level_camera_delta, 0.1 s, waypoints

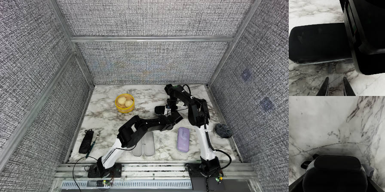R 216 876 566, 3 100 -2, 5 -3 -100, 81. L 165 857 480, 9 72 69, 100 -4 -9, 23. Camera 905, 0 77 63, 100 1 0

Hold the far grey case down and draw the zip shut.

R502498504502500499490 L490501501500496504499
